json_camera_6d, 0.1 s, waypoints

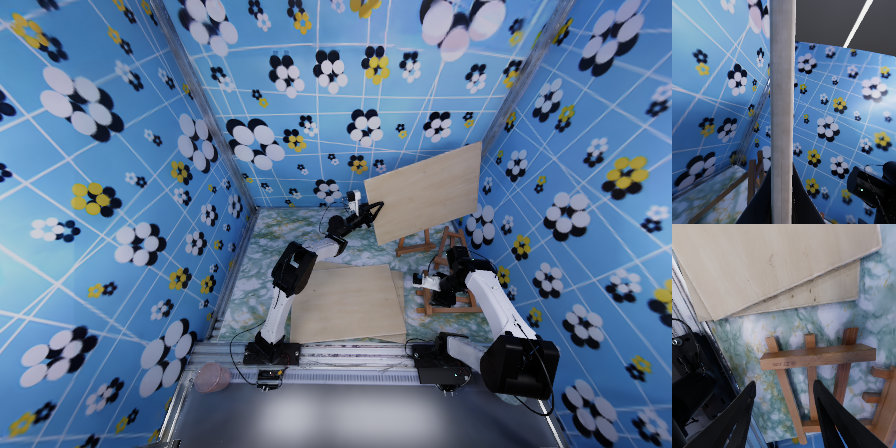R 364 269 782, -17 59 79, 30 -73 61, 60. L 168 -76 796, 82 -56 -13, 18 46 -87, 9. Camera 905, -3 -64 -77
{"right": {"position": [0.364, 0.269, 0.782], "rotation": [-0.937, -0.346, 0.053, 0.305, -0.731, 0.611], "gripper": 0.060}, "left": {"position": [0.168, -0.076, 0.796], "rotation": [-0.546, -0.688, -0.478, 0.176, 0.463, -0.869], "gripper": 0.009}}

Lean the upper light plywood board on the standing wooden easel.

{"right": {"position": [0.364, 0.270, 0.782], "rotation": [-0.936, -0.347, 0.056, 0.308, -0.733, 0.606], "gripper": 0.060}, "left": {"position": [0.181, -0.061, 0.844], "rotation": [-0.476, -0.764, -0.436, 0.170, 0.406, -0.898], "gripper": 0.000}}
